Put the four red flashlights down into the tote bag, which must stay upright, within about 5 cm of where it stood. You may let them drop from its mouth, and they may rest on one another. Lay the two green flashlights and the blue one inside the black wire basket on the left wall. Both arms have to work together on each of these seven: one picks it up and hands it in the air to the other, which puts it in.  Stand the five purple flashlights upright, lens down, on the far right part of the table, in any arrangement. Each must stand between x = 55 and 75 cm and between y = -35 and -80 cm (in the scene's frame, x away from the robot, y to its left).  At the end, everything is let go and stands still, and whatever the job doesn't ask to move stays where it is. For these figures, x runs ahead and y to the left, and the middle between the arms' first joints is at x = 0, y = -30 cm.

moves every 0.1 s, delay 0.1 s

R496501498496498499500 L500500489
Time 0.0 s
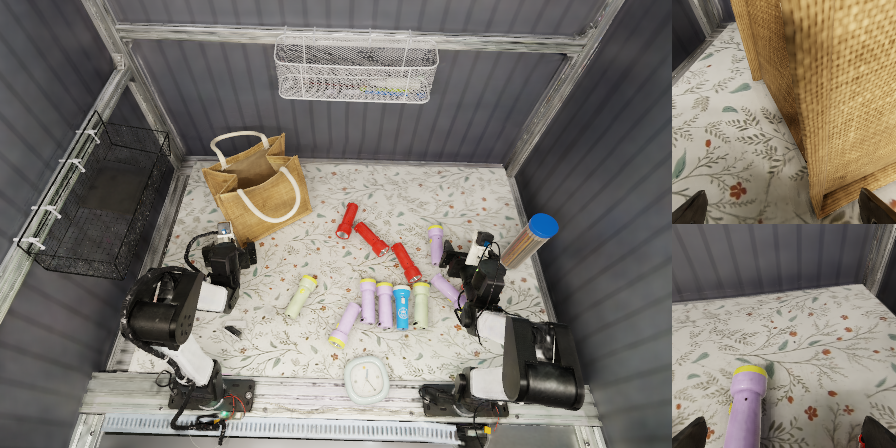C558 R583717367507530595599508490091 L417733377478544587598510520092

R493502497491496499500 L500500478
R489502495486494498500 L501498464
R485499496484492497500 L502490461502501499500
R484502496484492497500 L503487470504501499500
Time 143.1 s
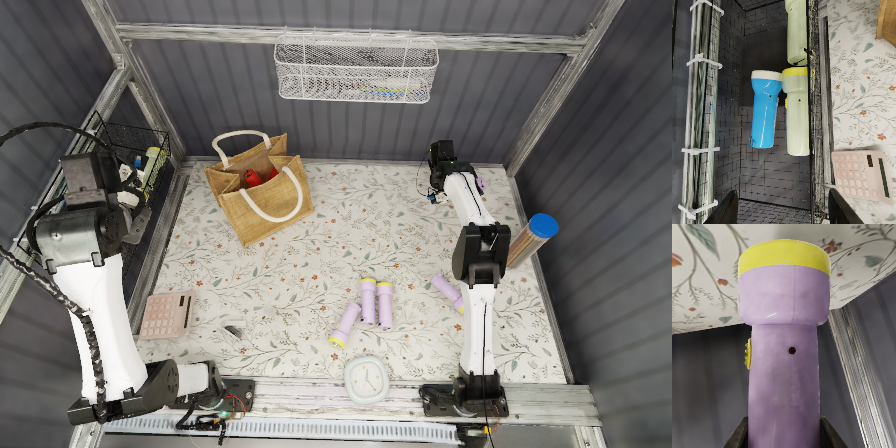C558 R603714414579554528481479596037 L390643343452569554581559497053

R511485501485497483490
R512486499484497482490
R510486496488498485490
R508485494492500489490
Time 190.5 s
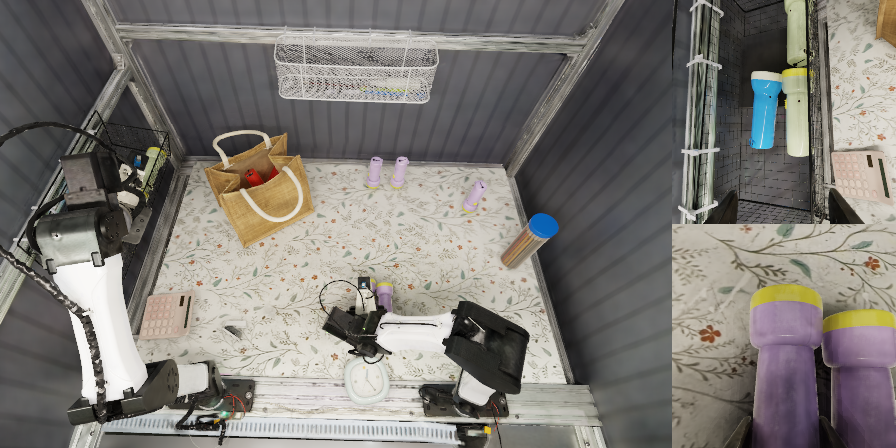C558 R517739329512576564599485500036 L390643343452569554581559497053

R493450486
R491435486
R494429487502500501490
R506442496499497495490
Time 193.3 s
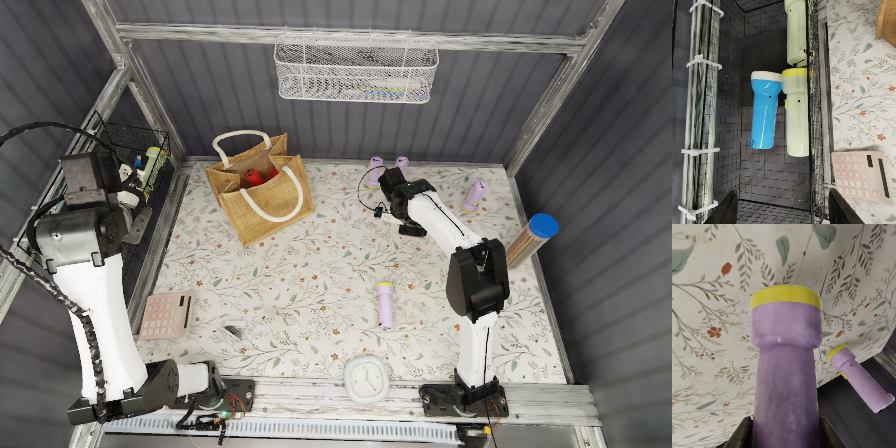C558 R559717384549582530517458589036 L390643343452569554581559497053

R529488534487480478490
R529488534487480477490
R529488534487480477490
R529488534487481477490
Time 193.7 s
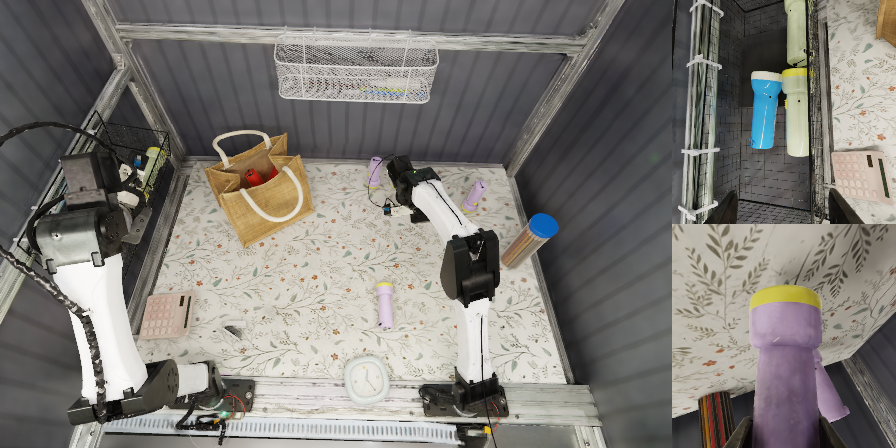C558 R567717396557577529494468595036 L390643343452569554581559497053

R528488533487482477490
R521488522490486482490
R519488518491487483490
R516487517492488485490
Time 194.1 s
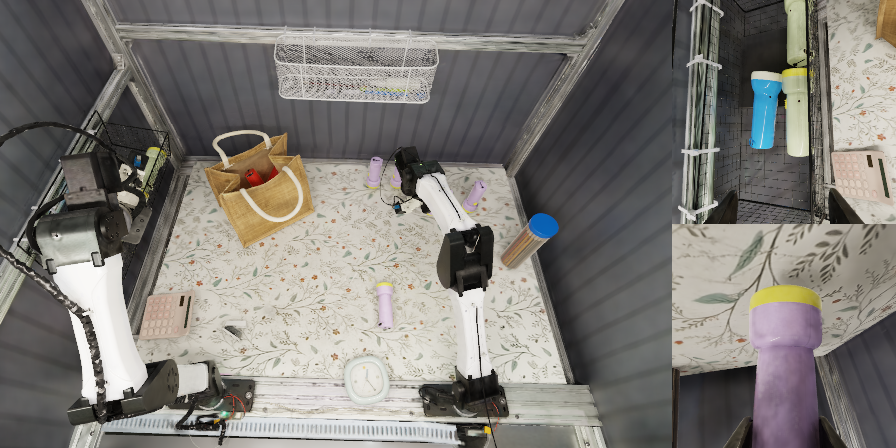C558 R576717405564571530474484595036 L390643343452569554581559497053

R515486521494490486490
R514487519495492487490
R513489515496493488490
R511489511496494489490
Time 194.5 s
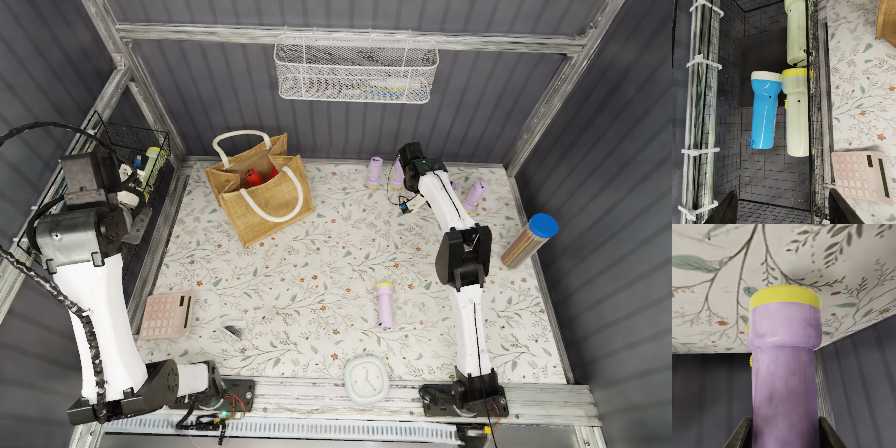C558 R579717411567567532464492593036 L390643343452569554581559497053

R510489510497495490490
R509488511499496491490
R509488509499496492490
R509488509499496492490
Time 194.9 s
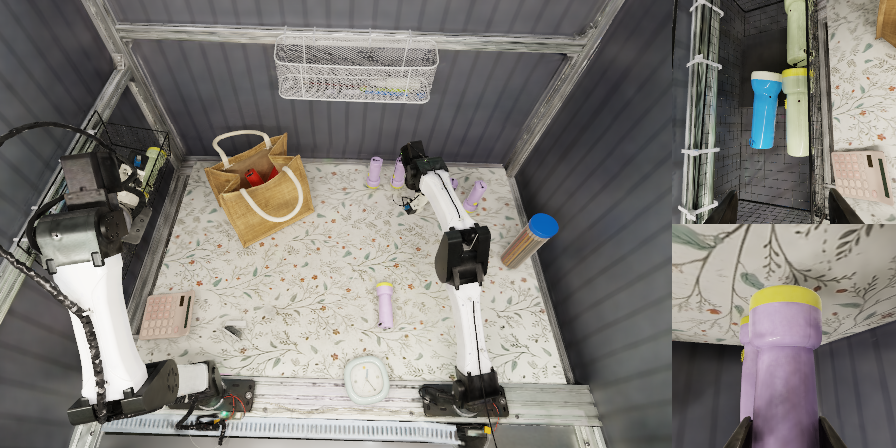C558 R581717413569565532459498591036 L390643343452569554581559497053

R508488509500497493490
R506488507501499494490
R504489505502500495490
R503489503502500495490
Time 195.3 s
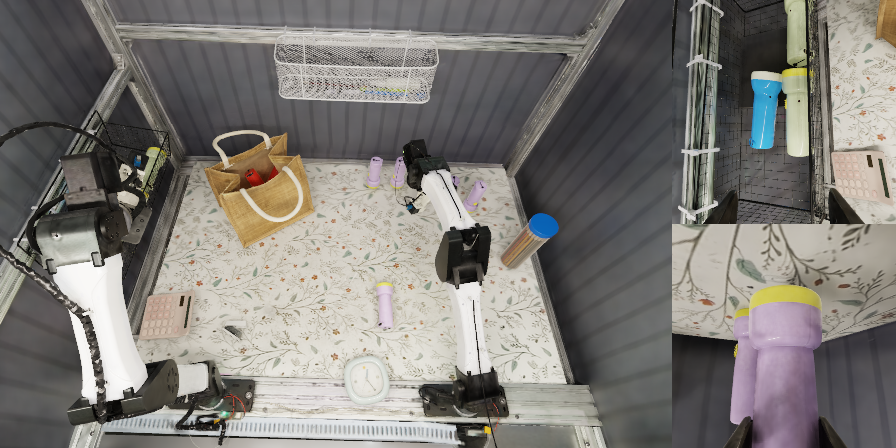C558 R583717415569564533456501590036 L390643343452569554581559497053

R503489501502501495490
R503489501502501496490
R502490501502501497490
R501493500
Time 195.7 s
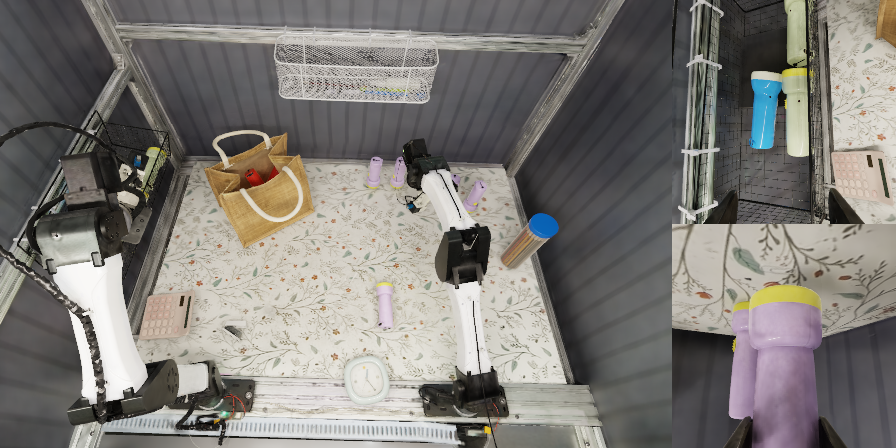C558 R583715416571562534456501590036 L390643343452569554581559497053

R500498499
R500500499
hold
R499501499
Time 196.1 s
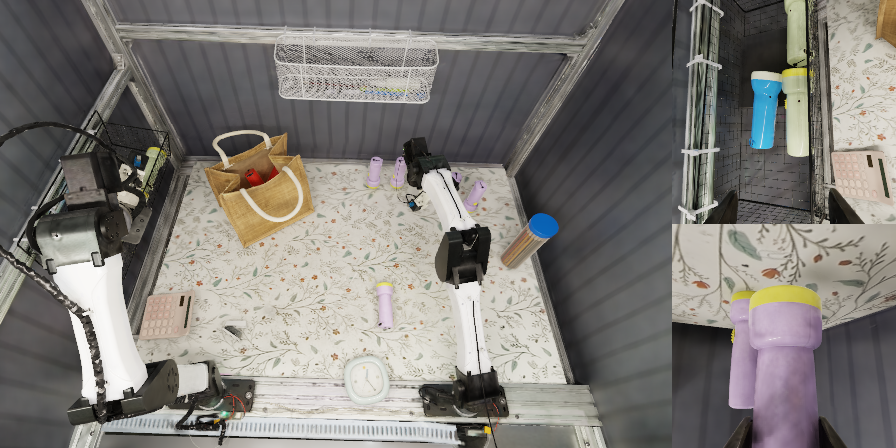C558 R584714416572561534457501590036 L390643343452569554581559497053

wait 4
R499506499
R499510499
R500516499
R500516501
R499511503
R498505505504500501490
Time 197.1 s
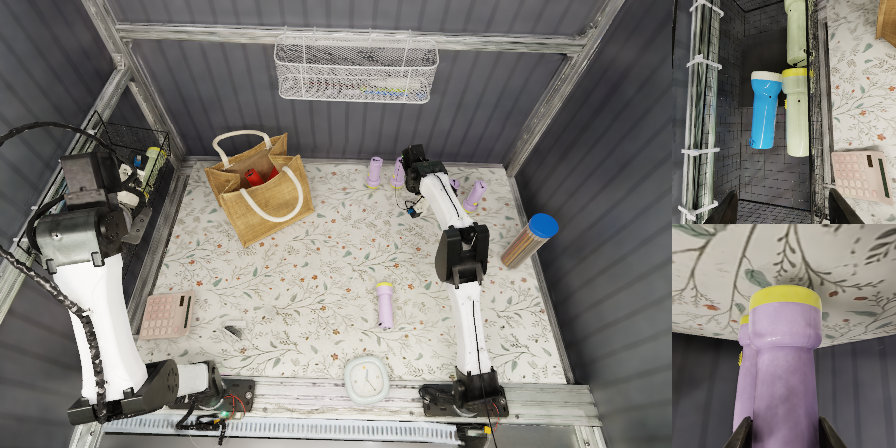C558 R584721414572562531457506590036 L390643343452569554581559497053

R498500505505500501490
R499499505504500501490
R500499503503500501490
R499497502
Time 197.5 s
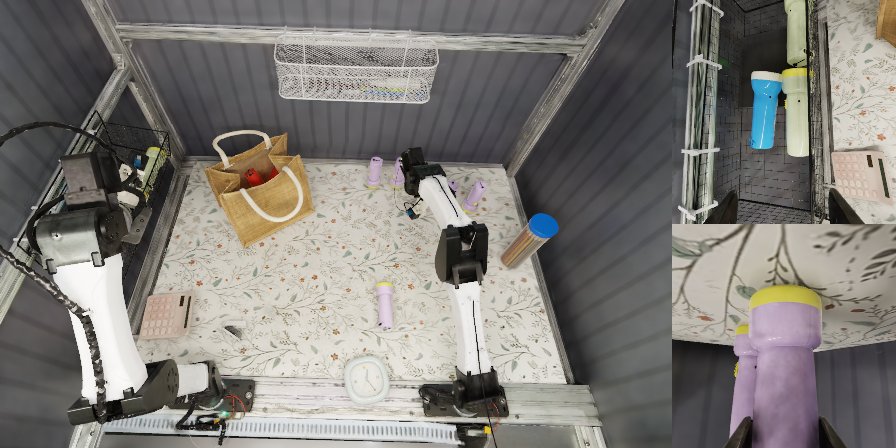C558 R584723415572561532457504590036 L390643343452569554581559497053

R499497501502499501522
R498497501502499501522
R499497500502499501521
R498492502503500502500
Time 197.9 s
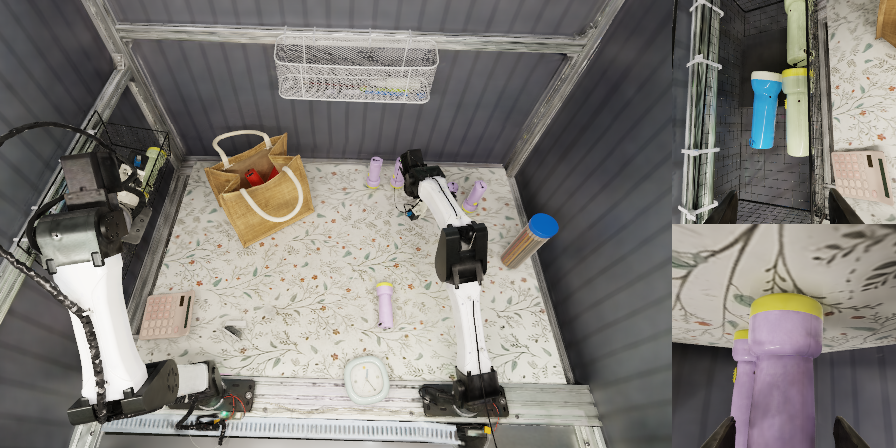C558 R584725415573561532457505590057 L390643343452569554581559497053

R498489502503500502500
R498488502503500502500
R493482499503500502500
R488479496
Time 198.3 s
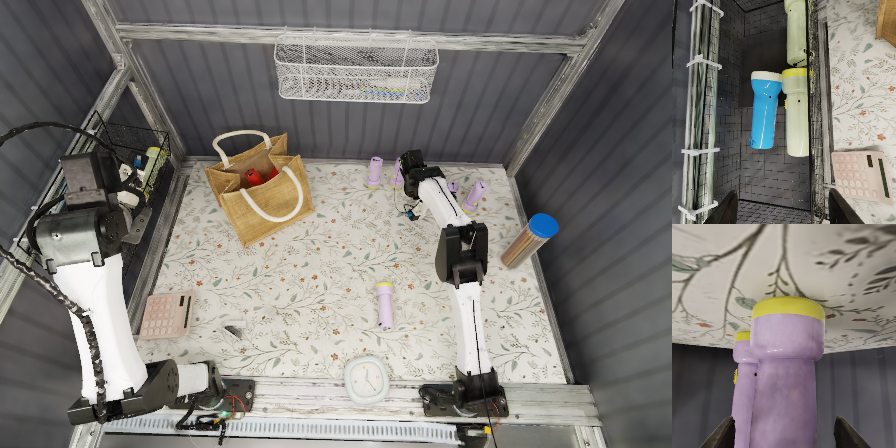C558 R584724415572561533456503590057 L390643343452569554581559497053

R480476489501499502500
R472476480
R469483469495496503500
R471492460492495504500
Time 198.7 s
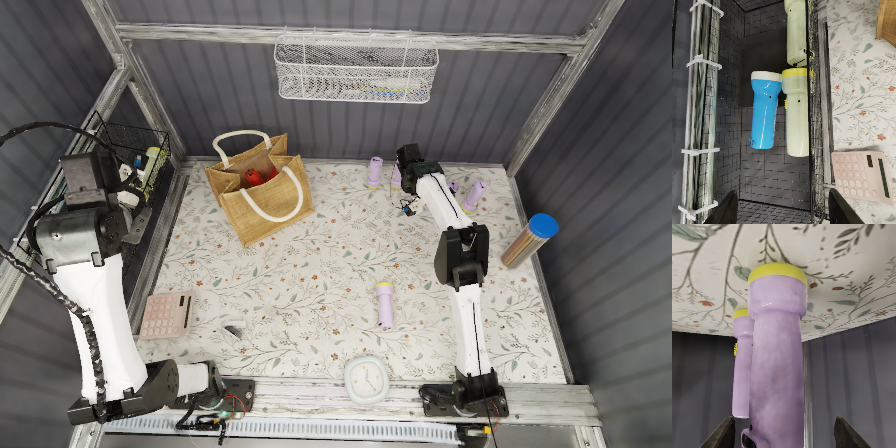C558 R578715413571561536455499589057 L390643343452569554581559497053

R479502461491495504500
R483510461490495505506
R482515461490494506506
R480517458489492508500
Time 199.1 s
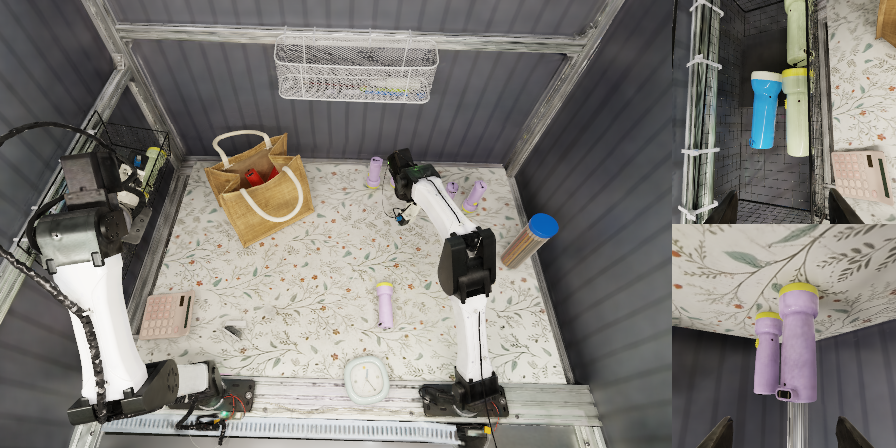C558 R570712400565567536448504586062 L390643343452569554581559497053

R482513470493494507500
R481511471494494507506
R480513469492493507506
R479517459489491507500
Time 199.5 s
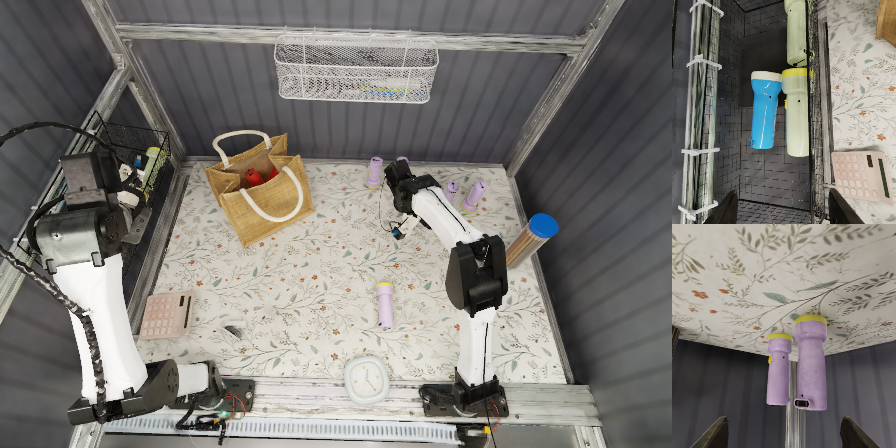C558 R566713391559572537443504582066 L390643343452569554581559497053

R482515468491492506500
R482513468491492506506
R481514466491492507506
R479517458489491507500
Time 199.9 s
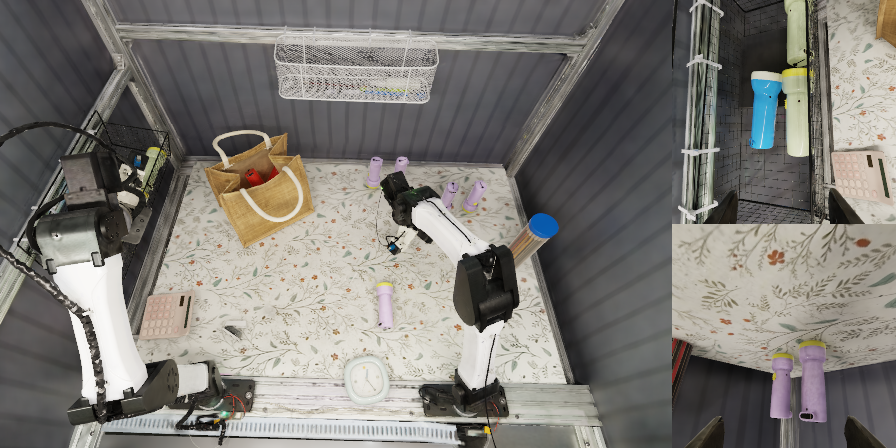C558 R560714381551578537437505577072 L390643343452569554581559497053

R482515466490492505500
R482514467490492506500
R482515464489492506500
R481517455487491506500
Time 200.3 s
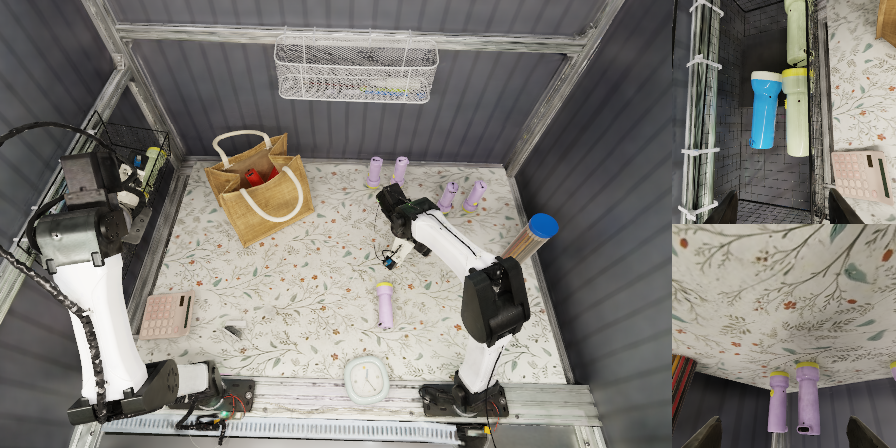C558 R554715371542583536430505571073 L390643343452569554581559497053

R484514464489492505500
R484515462488492505500
R485516459487492504500
R482518451486490505500
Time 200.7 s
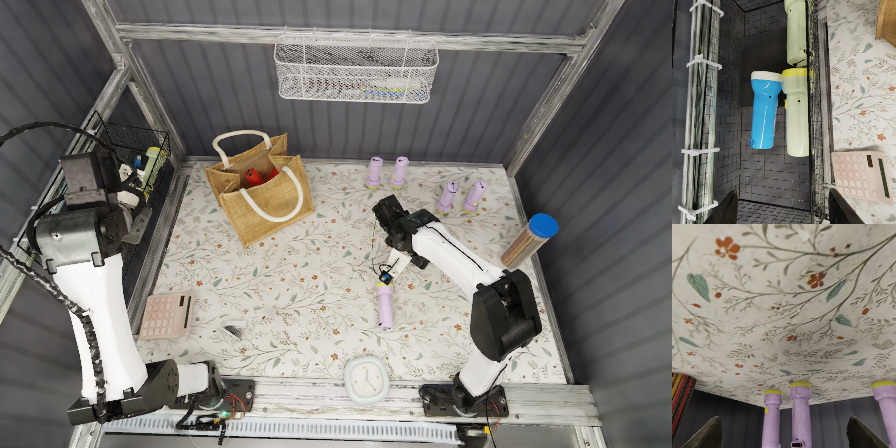C558 R548716361533588535424503565073 L390643343452569554581559497053

R486515460487492504500
R487515459487493504500
R486515457487492504500
R484518449485491504500
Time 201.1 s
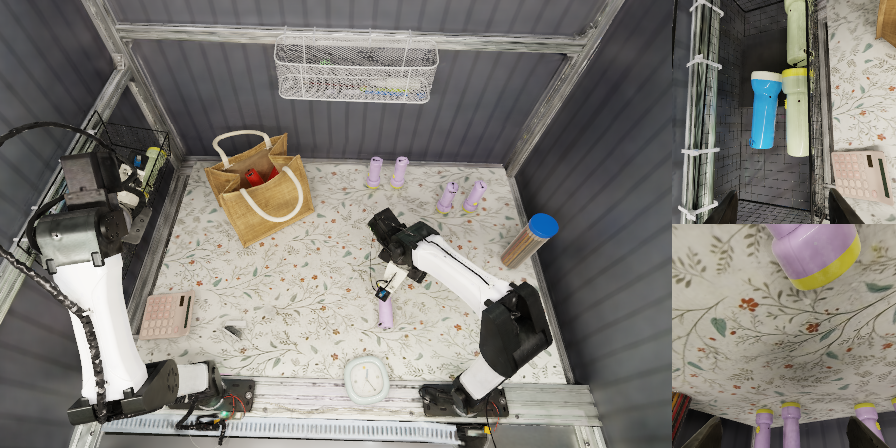C558 R542717351524592532418502558073 L390643343452569554581559497053

R487515457487493503500
R489514458487494503500
R489515458486494503500
R489516454486494503500
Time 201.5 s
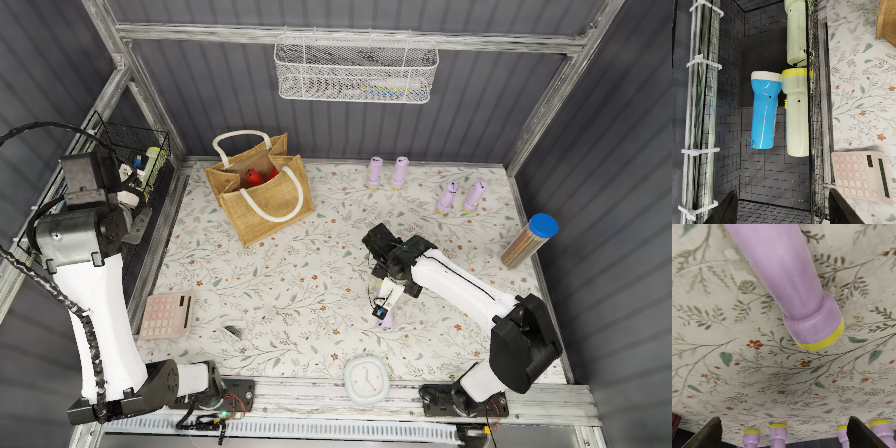C558 R536718341516595528413500549073 L390643343452569554581559497053

R490514457487494502500
R496513468489497501500
R497512473489498500500
R499513475490499499500
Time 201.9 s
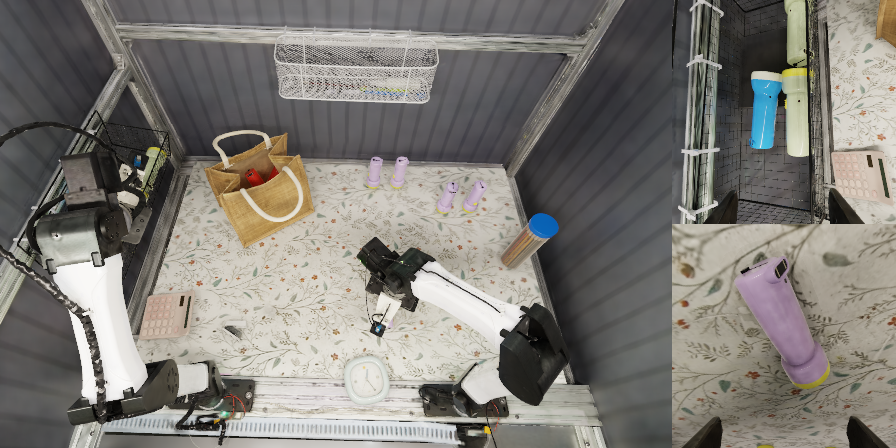C558 R532719332509597524409498542073 L390643343452569554581559497053

R498513474490498499500
R500512474490499499500
R501511477491499499500
R501511478491500498500
